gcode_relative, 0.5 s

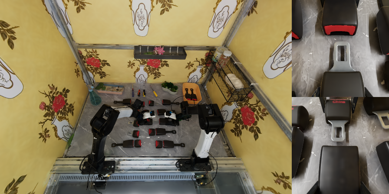R 315 -167 19, 3 77 -63, 100 -5 -1, 48. L 318 -20 20, -3 -66 -75, -100 3 2, 51. Camera -137 26 899, 63 -3 -78, -3 -100 1

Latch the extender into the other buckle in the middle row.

T1 G91 G1 X-0.8 Y0.0 Z-1.0 A0.0 B0.0 C0.0 S30.1
T2 G91 G1 X0.5 Y-0.1 Z-0.6 A0.0 B0.0 C0.0 S30.1
